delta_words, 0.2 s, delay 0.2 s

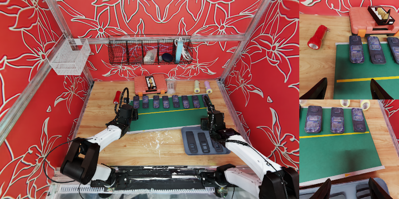R 349 755 407, 17 68 71, 98 -15 -9, 62. L -145 750 486, 1 55 83, 100 -4 2, 69. Camera 864, -2 79 61, 100 2 0

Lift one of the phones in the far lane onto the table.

R left 38 down 11 near 65 tipnear 20 cw 1 tipleft 3 close 1 L right 60 up 2 away 28 tipnear 4 ccw 2 close 1
